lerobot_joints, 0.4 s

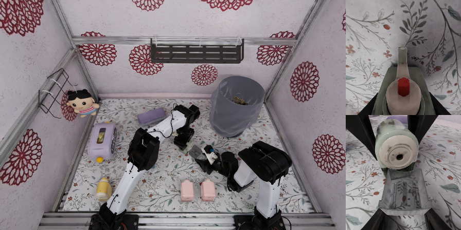R joints 28 114 18 72 -17 -6, 307 -84 17, 63 67 -39, 73 -68 0, 55. L joints -38 140 126 -76 6 -100, 363 -1 53, -4 -8 -100, 88 -48 0, 57. Camera -131 59 879, 65 0 -76, 0 -100 0
{"right_j1.pos": 28.0, "right_j2.pos": 113.8, "right_j3.pos": 17.8, "right_j4.pos": 71.7, "right_j5.pos": -17.2, "right_j6.pos": -6.3, "right_grip.pos": 61, "left_j1.pos": -38.4, "left_j2.pos": 140.0, "left_j3.pos": 126.4, "left_j4.pos": -76.2, "left_j5.pos": 5.7, "left_j6.pos": -99.8, "left_grip.pos": 63}

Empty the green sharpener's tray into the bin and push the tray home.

{"right_j1.pos": 29.3, "right_j2.pos": 116.2, "right_j3.pos": 19.9, "right_j4.pos": 73.6, "right_j5.pos": -16.1, "right_j6.pos": -5.3, "right_grip.pos": 56, "left_j1.pos": -38.3, "left_j2.pos": 141.2, "left_j3.pos": 126.3, "left_j4.pos": -75.7, "left_j5.pos": 5.6, "left_j6.pos": -99.9, "left_grip.pos": 51}
